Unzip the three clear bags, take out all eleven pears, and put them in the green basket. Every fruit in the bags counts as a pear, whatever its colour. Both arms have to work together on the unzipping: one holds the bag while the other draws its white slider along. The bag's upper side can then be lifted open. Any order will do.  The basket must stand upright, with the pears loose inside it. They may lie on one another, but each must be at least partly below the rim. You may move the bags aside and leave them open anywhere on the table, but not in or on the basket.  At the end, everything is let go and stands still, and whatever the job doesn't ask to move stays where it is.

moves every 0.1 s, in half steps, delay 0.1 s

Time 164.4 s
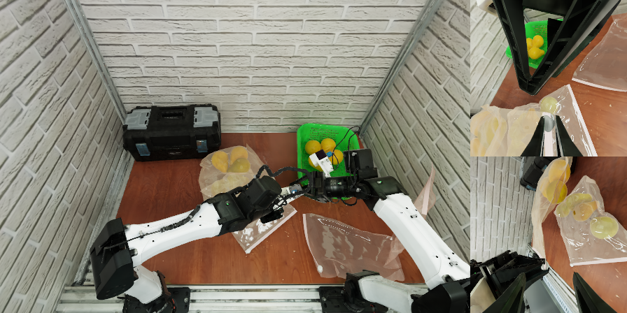C551 R544655347413540529547586521058 L536660342564554554539538416012

R467484515506498519500 L499472488507506491490
R467486511504496518500 L501480492505504493490
R473488511504496518500 L499480492505504493490
R475486513506496516500 L499480492505504493490
R477488510506496516500 L499482492505504493490
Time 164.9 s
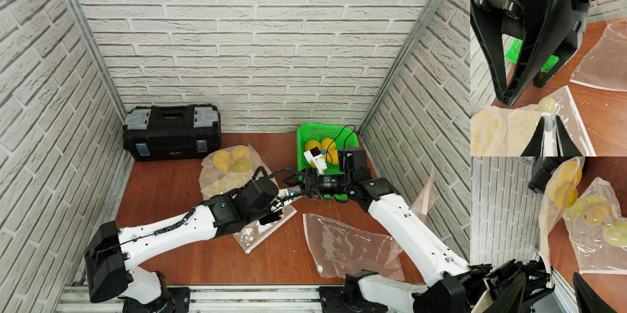C551 R539653349411534529541589521058 L536658341566553554538539416012

R477490508506496516500 L499482494506502495490
R479492506505496514500 L502488498
R484492504505496512500
R490492503505496510500
R494494501505496508500 L498504502
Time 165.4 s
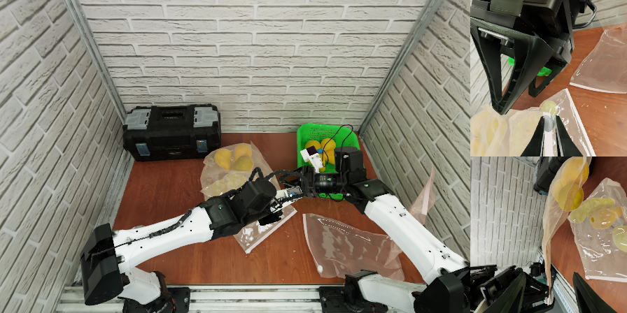C551 R536652350409530530537590522058 L536656340568549554537540416012

R494498501505496506500 L498504502
R496500498505496506500 L498502502
R496500498503496506500 L498504502
R496498498502496504500 L498502502
R498494500
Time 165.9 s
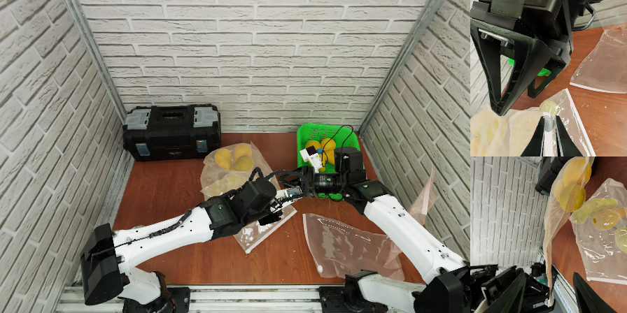C551 R536652350409528529535591523058 L536656340568549554538540416012

R498496500
hold
hold
hold
hold
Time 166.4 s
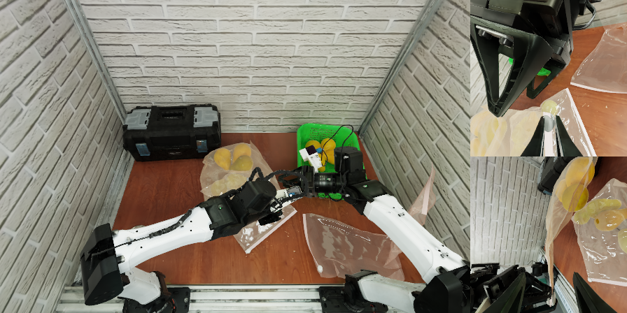C551 R536651350408527528534591524058 L536656340568549554538540417012

R484506506
R471510509502502500500
R463512512
R473510515504506498500
R482508520504508498500
R486508520504508498500
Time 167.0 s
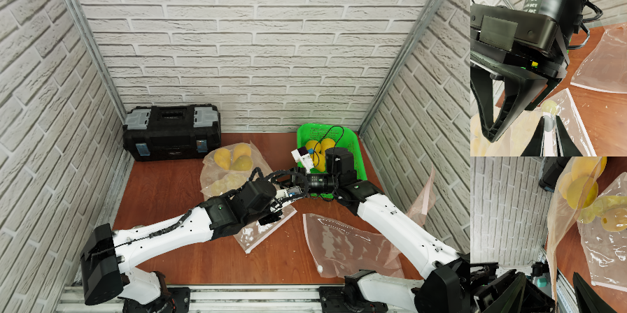C551 R530653350407526526533591526058 L536656340568549554538540417012

R486510518502508498500
R486510516502506498500
R487510513500506498500
R487510513500506498500
R489508513500506500500
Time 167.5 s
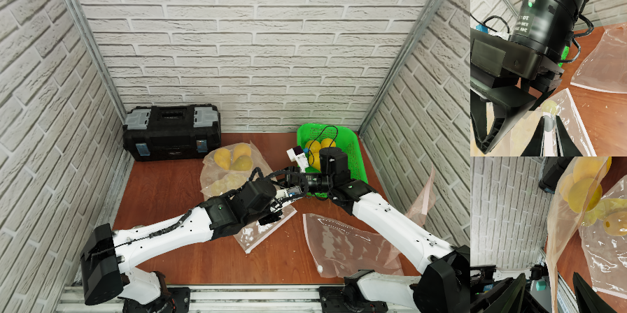C551 R526654352407526527533591526058 L536656340568549554538540417012

R493506511502506500500
R499506510502506498500
R501504508500506498495
R503504508500506498495
R501504508500506498490
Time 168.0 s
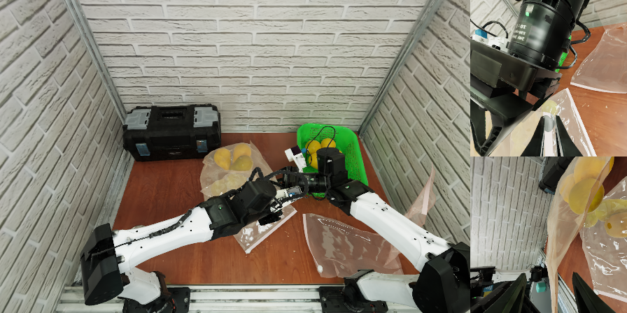C551 R525654352407526527533591526055 L536656340568549554538540417012

R501504508500506498490
R501504506500504498490
R502504504500502498490
R502504502500502500490
R500502500500500500490
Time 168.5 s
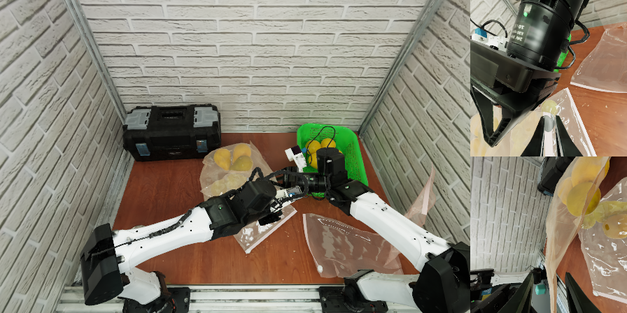C551 R525655353408527529534590525037 L536656340568550554538540416012

R500502500500500500490
R500498500500500500490
R500498500500500500490
R500498500500500500490
R500498500500500500490
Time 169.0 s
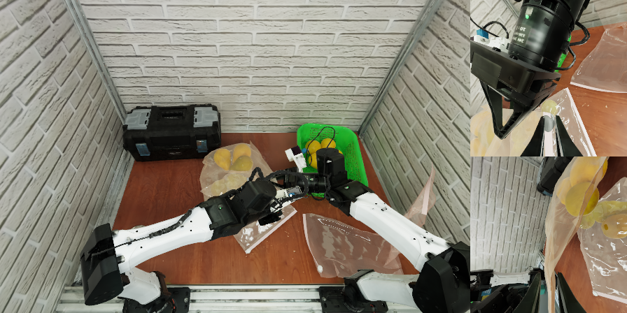C551 R526655353408527529534590525016 L536656340568550554538540416012

R500498500500500500492
R500498500500500500494
R500496498500498500495
R500496498500498502495
R500494498500498502495
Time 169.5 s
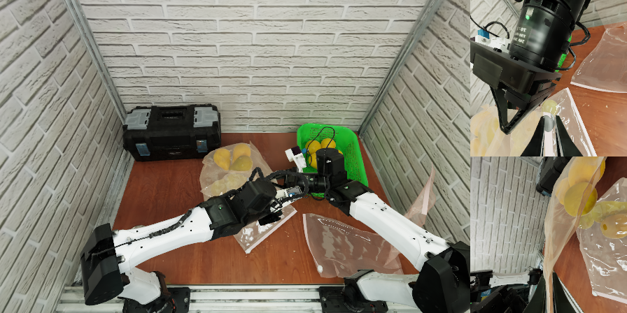C551 R526656353409527530535590525007 L536656341567550555538540417012

R500494498500498502495
R500496498500498502505
R500496498
R500496498
R500496498
R498496498
R498496496
R498496496
R498496498
R498496498
R498496498
R498496498
R498496498
R498496498
R500496498 L490504499
R500496498 L481510496
R500496498 L469514493
R498496498 L459520488
L444526486
L436532485
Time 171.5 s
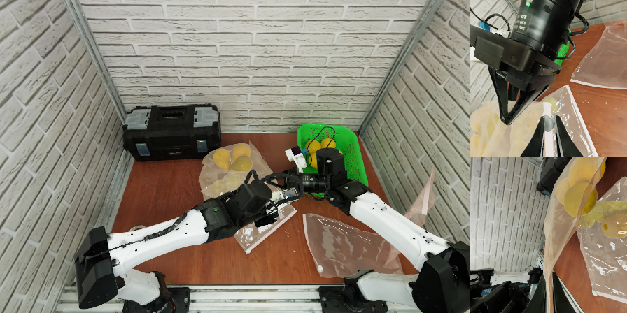C551 R526655353408527529534590525007 L531658339567550555538540417012

L428534483
L428536483
L428536485
L428536485
L428538485
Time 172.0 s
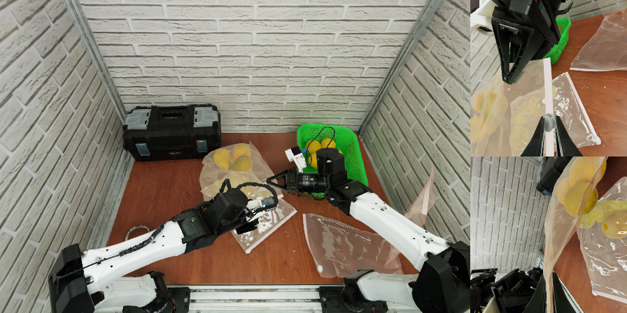C551 R526655353408527529534590525007 L518663336568549554538540416012

L428538485
L428540485
L426540486
L426540484
L426542484
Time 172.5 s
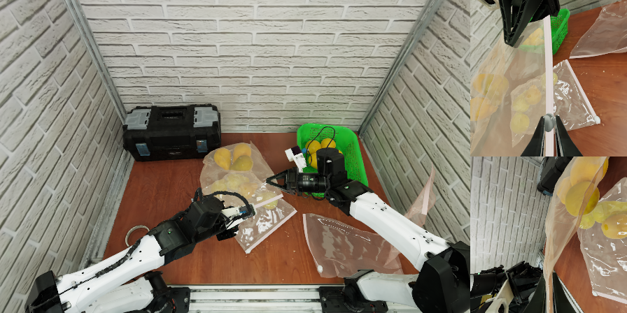C551 R526655353408526529534590526007 L504668333569548554538540416012

L426542484
L426542484
L430542483
L438540484
L448536487
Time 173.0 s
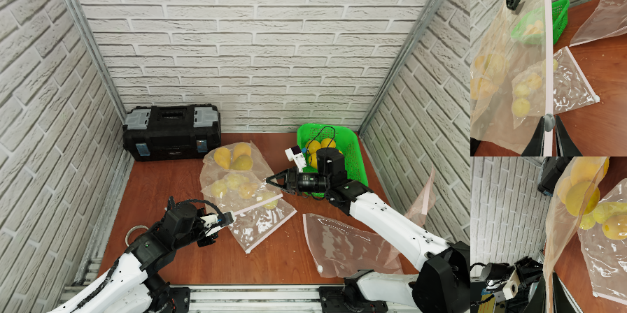C551 R525655353408526529534590526007 L491673331569548554537540417012

L459532488
L467528489
R502504500 L473524493498500502490
R502504500 L479520494
R502504500 L481520494
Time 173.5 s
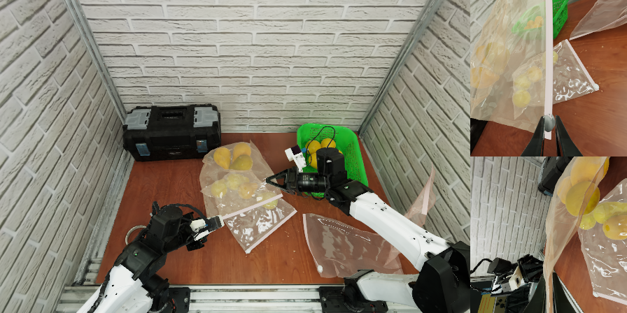C551 R525655353408526529534590526007 L485675329569548554537540416012

L481522494
L477524494
L477524494
L479522496
R504504502 L485522495
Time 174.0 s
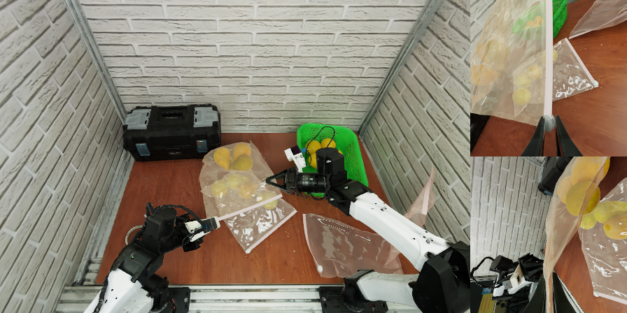C551 R525655353408526528534590526007 L482676329570547554537541416012

R504502502 L487522495496496504490
R504502502 L488522497496496504490
R504502502 L488522497496496504490
R504502502 L488522497496496504490
R502500504 L490520497496496504490
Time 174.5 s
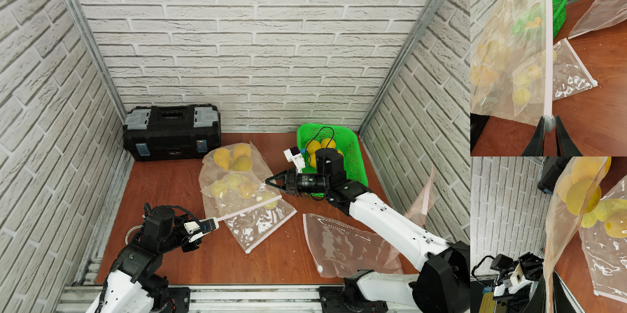C551 R525655352408527527534591525007 L482676328571547553536540416012

R503500506 L490518499496494504490
R503498508 L490518501496494504490
R503498508 L490516501497494506490
R503498508 L490516501495496507490
R503498508 L490516501495496507490
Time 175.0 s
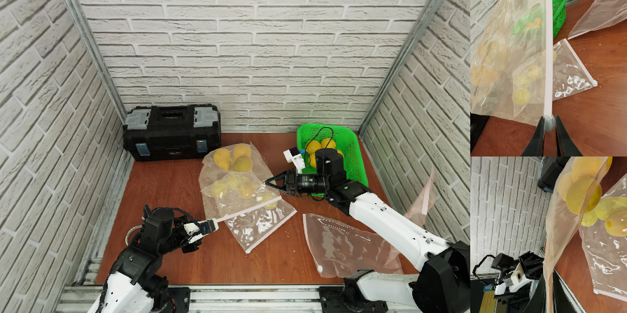C551 R525655352407527527534591525007 L482677328571546554536541416012

R503498508 L490514501494496505490
R503498508 L492514501494496505490
R503498508 L492514499494496505490
R503498508 L492516499494496505490
R503498508 L492516499494496505490
R503498508 L492514499494496505490
R503498508 L492514499494496505490
R503498506 L492514499494496505490
R503498506502504500508 L496508498496498502490
R503498506 L500500500500500500490
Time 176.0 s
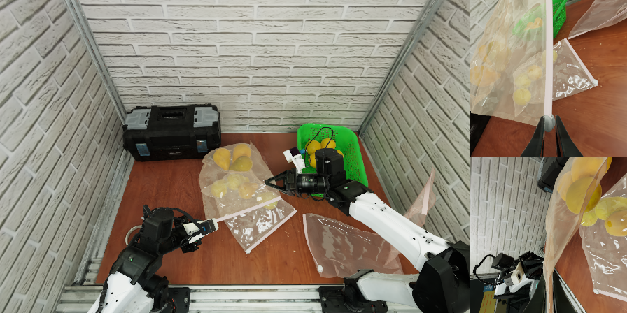C551 R525655352407527527534591525007 L482677328571546554536542417012

R503498506502504500540
R500498504504502500540
R495500494504498498534 L508490497
R488506483500492496513 L524462500511512489490
R488510481498492496507 L528452503514514484490
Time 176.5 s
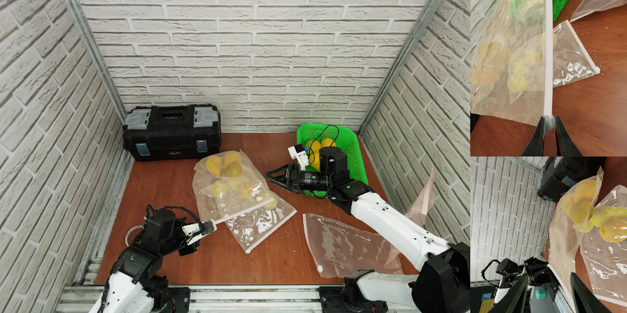C551 R527654355409525532534591525055 L478683328563555555539539416012

R490510485498492496500 L527452505515512486490
R495510488498494496500 L525454505515510486490
R497508492 L519460506513508489490
R525496487 L513468505511504493490
R550484483 L506480503508502495490
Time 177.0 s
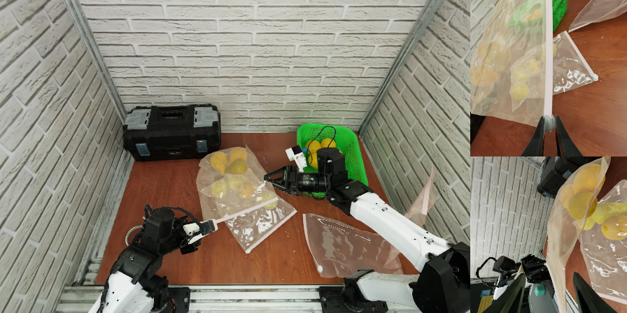C551 R526655353408527529535590525059 L481678328569548554537541417012

R574474474 L502492502
R583470471
R573488466501492492500 L498504500
R563508463502484482500 L498506500
R553532464505478469500 L493506489496490502490
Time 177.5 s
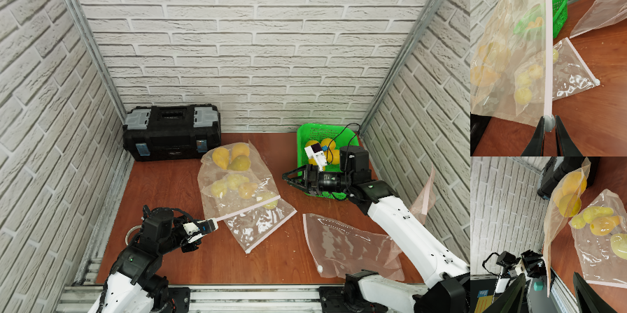C551 R541649351410529532538588529059 L481677329570546555537543417012

R549548465506476461500 L490508477494482505490
R545564465505474455500 L483512470491476509490
R547570467505474451500 L473520473487468511490
R551570469507476447500 L466528481483462514490
R553568470509478447500 L460530484486460516490
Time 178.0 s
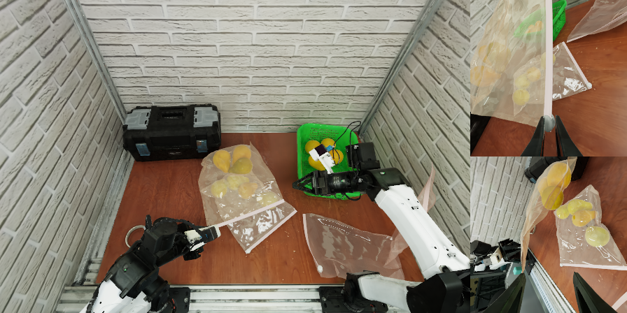C551 R548655346416549523554572543059 L484675322568546557540542418012

R551566471511478447500 L457526488488458515490
R551566473511478447500 L455520493491458513490
R544560475510480445500 L453518495493456513490
R536556476510480445500 L453518497493456515490
R517554470509482451500 L452518499495456515490
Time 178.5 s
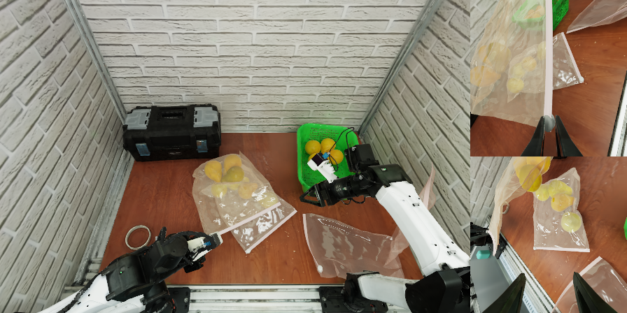C551 R555665342432571519566547558059 L483677315561552560547537420012

R506554463508486459500 L452520503496456517490
R484554457505494469500 L450520503498458516490
R463556456502500478500 L450518503500458518490
R448548463500506484500 L452516503502460518490
R441542472499510488500 L452516505506460517490
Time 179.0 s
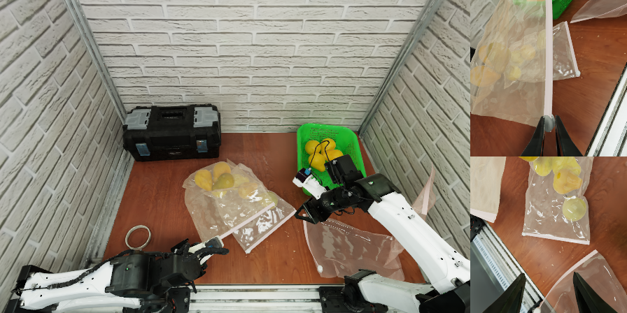C551 R548673332444581515564531571059 L482679311550559563556534424012

R439536478499514490500 L450514507508462517490
R438536480499516490500 L449512509508462517490
R438540480499516490460 L451508509510462517490
R438544480499518488460 L450510505510464517490
R437546478499518488460 L452516501508466519490
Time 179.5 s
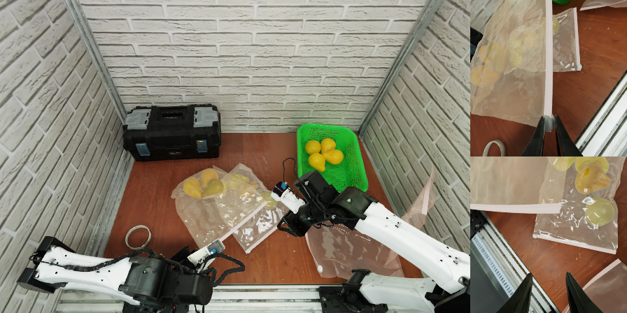C551 R533676324447584515563526574020 L481680308538563567565533432012

R435544479501516488481 L450520501506466521490
R434542481501516490494 L449526493506470519490
R432536483503516490500 L452530485508478519490
R428528485505516493500 L460540478510484515490
R424522486506514495500 L463552476510486515490
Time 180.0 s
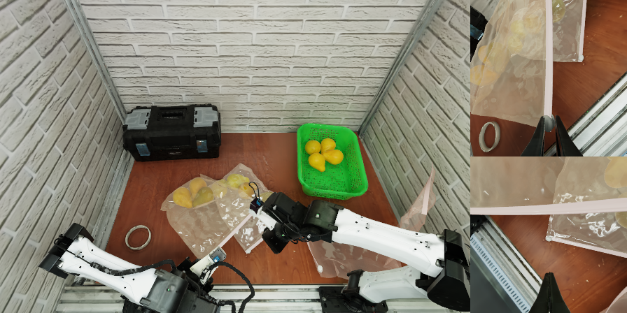C551 R519683315454588514563521574000 L480686301529566569571534438012

R429534491508514495500 L469566477512488515490
R435548495505514493500 L472578479510490515490
R460540504506514495500 L473558493507490511490
R473546513506512495500 L477548496507490505490
R482546518506510497500 L477538506513494509490
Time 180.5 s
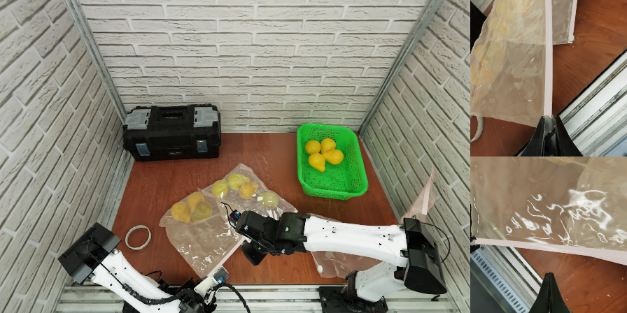C551 R508690311458589516565517574000 L481698293525568569573533440012

R484556516506508497500 L475542507515496512490
R493552511504508496500 L475532511513496509490
R499552508503508494500 L475522515507496505490
R501548510501508494500 L474518519507496505490
R503550508501506494500 L472516521507496507490
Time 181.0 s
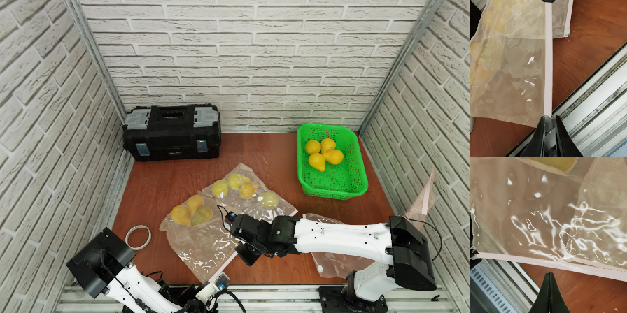C551 R504695313457589518565516575000 L482703291525567570573535441012

R507552507501506492500 L472514521507496507490
R509548507501506492500 L470512521507496507490
R509546507501506492500 L470512523509496509490
R509546507501506492500 L468510525509496509490
R511546507501506492500 L468510525509496509490
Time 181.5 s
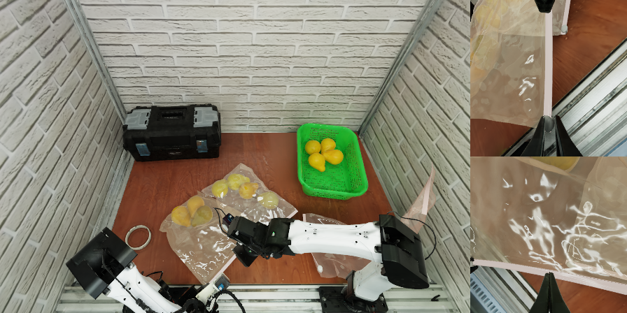C551 R503699313458589518565515575000 L482705291526568569574532440012

R513540505501506492500 L468508525509496509490
R515534505501506492500 L466506526509498511490
R515530505501506494500 L466504526511498511490
R515530505501506494500 L466504526511498513490
R517530504501506492500 L467504528511496513490
